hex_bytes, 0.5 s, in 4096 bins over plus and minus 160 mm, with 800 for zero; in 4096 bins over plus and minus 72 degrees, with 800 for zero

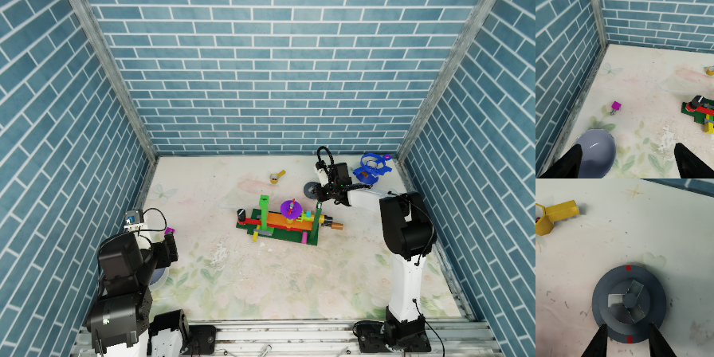R 211 852 647, -26 74 62, 92 0 39, 35. L -284 611 309, -17 52 84, 98 0 20, 83. Camera 903, 1 77 64, 100 -1 0

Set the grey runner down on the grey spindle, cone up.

7FE82B8ED7FB7F38039F3800800800800800800231
